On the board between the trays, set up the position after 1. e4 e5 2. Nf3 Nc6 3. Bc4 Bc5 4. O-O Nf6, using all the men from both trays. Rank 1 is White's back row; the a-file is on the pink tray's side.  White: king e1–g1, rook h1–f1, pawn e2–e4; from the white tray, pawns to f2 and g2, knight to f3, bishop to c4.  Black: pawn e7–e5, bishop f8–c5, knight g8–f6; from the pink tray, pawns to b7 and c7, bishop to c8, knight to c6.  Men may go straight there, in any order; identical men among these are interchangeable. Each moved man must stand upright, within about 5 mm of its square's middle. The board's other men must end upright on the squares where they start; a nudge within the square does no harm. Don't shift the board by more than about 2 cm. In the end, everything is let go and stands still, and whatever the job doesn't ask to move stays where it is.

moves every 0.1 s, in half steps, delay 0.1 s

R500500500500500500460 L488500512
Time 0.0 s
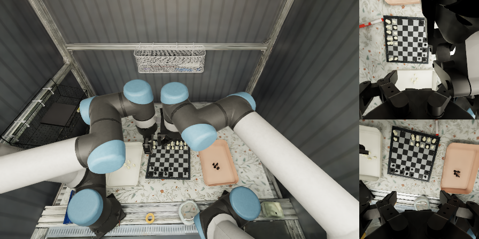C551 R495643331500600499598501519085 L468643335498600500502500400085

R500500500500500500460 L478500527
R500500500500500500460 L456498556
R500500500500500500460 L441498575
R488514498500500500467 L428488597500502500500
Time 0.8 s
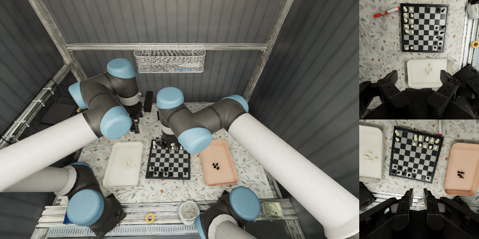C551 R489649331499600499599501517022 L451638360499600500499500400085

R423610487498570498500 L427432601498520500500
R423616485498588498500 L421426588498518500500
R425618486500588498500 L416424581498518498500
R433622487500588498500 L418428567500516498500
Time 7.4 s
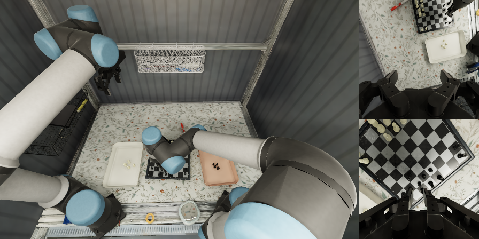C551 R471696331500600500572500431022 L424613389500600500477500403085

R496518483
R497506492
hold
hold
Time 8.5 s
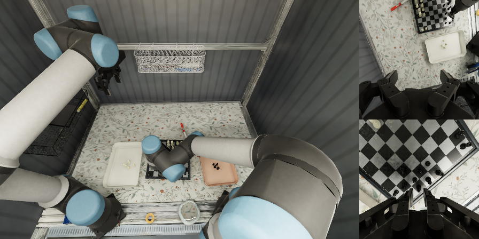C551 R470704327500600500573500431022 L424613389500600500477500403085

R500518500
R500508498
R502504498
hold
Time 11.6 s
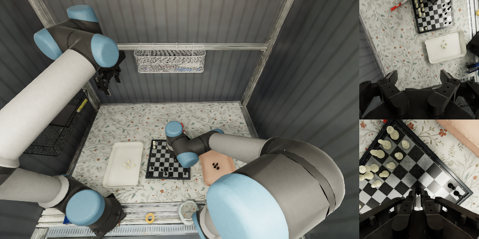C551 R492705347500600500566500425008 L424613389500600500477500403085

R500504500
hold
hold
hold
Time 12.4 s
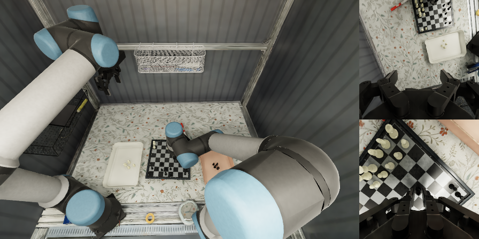C551 R492707347500600500566500425020 L424613389500600500477500403085

R482452483
R462444468
R440458449
R431478442
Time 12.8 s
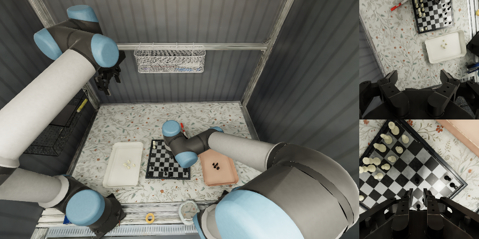C551 R488699343500600500566499425022 L424613389500600500477500403085

R442498450
R455500463
R478500485
R487498494
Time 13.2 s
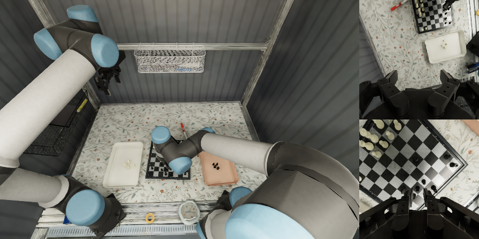C551 R479699334501600500566499425022 L424613389500600500477500403085

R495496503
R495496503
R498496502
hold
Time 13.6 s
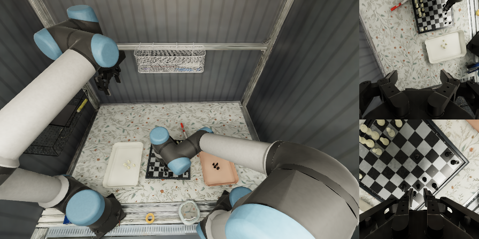C551 R478698334500600500566500425022 L424613389500600500477500403085

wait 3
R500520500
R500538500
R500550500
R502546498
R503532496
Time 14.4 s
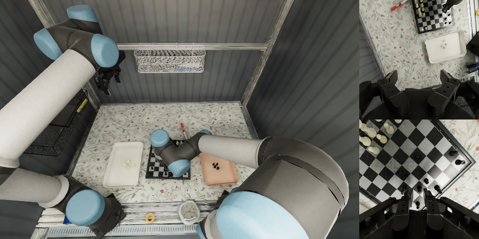C551 R478704335500600500566500425022 L424613389500600500477500403085

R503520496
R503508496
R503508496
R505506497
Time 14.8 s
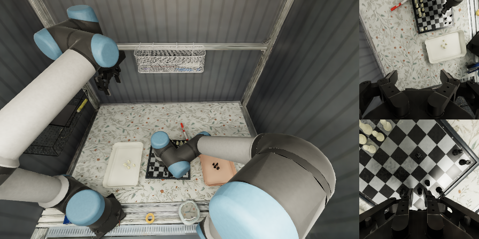C551 R478707335500600501566500425022 L424613389500600500477500403085

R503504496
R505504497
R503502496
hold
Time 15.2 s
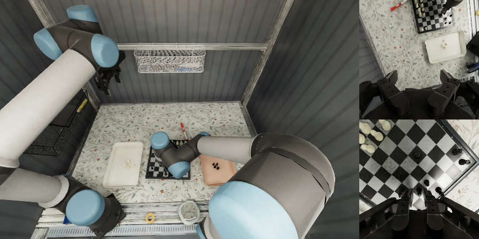C551 R478707334500600500566500425022 L424613389500600500477500403085

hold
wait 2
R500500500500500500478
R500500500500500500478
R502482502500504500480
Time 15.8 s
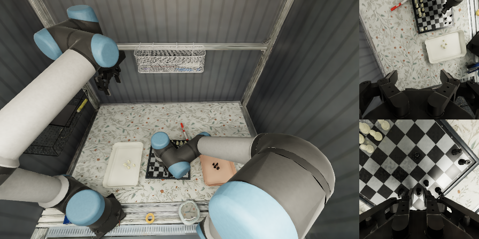C551 R478707334500600500566500425014 L424613389500600500477500403085

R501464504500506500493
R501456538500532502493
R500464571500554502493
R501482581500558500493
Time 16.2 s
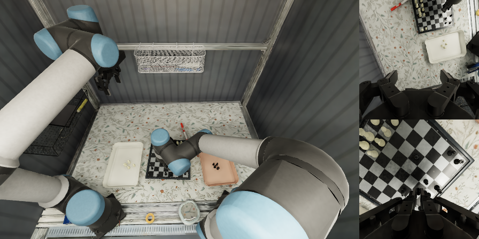C551 R478702337500600500558500418007 L424613389500600500477500403085

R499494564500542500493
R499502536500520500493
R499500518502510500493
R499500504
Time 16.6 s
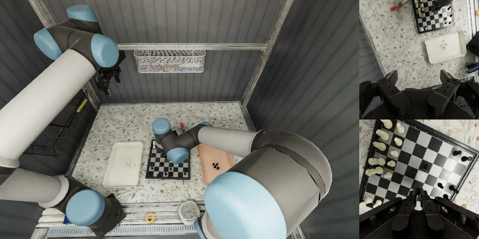C551 R479701347500600500537500407007 L424613389500600500477500403085

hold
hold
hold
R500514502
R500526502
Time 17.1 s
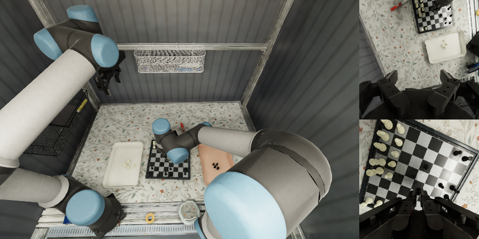C551 R478701347500600501536501407007 L424613389500600500477500403085

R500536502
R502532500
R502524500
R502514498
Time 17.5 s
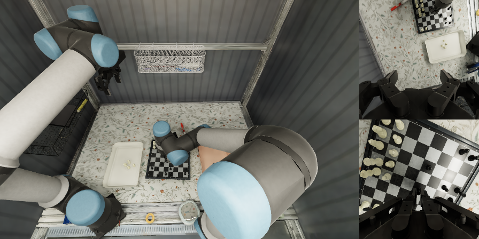C551 R478706348500600501536501407007 L424613389500600500477500403085

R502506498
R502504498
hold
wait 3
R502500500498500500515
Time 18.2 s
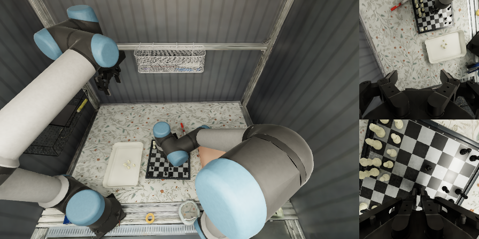C551 R478707348500600501536501407007 L424613389500600500477500403085

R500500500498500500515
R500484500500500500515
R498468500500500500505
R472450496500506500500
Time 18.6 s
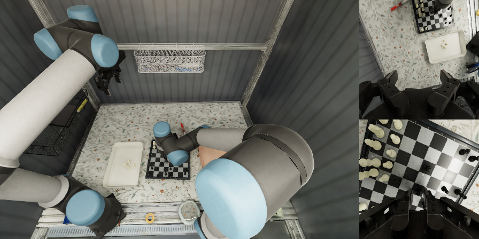C551 R479706348500600500536500407022 L424613389500600500477500403085

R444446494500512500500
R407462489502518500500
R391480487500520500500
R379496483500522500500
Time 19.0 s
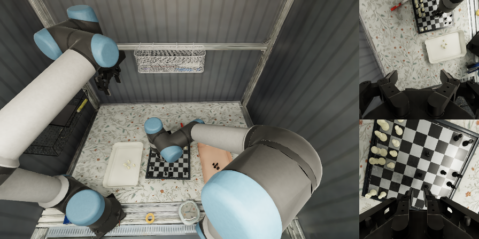C551 R468699346500600500529500404022 L424613389500600500477500403085

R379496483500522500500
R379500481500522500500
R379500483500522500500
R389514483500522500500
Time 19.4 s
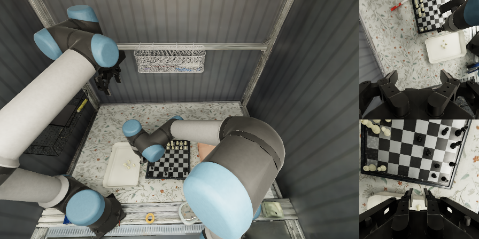C551 R450698344500600501517500401022 L424613389500600500477500403085

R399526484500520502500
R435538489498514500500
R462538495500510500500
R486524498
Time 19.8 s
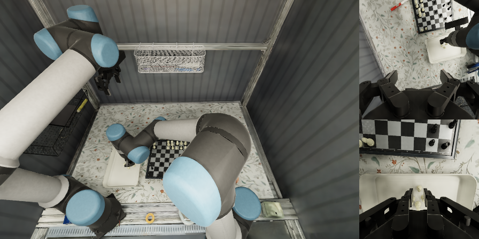C551 R432704341500600500504500400022 L424613389500600500477500403085

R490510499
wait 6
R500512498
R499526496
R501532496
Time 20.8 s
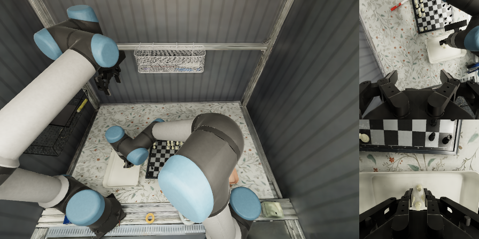C551 R430707341500600501502501400022 L424613389500600500477500403085

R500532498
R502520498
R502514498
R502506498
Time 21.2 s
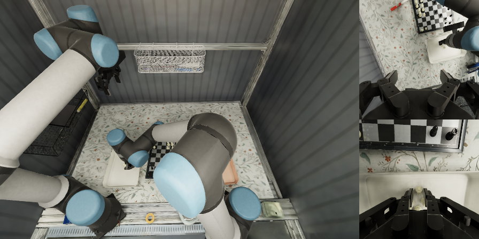C551 R430711341500600501502501400022 L424613389500600500477500403085

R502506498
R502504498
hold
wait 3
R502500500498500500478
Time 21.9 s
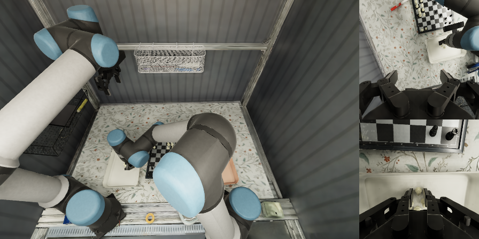C551 R430712341500600501502501400022 L424613389500600500477500403085

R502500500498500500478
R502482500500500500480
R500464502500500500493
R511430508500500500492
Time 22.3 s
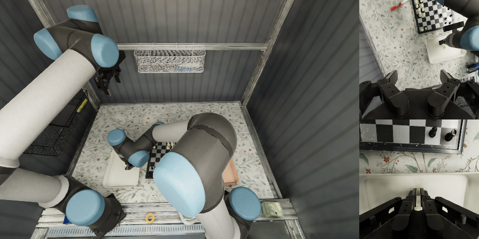C551 R431711341501600500502500400008 L424613389500600500477500403085

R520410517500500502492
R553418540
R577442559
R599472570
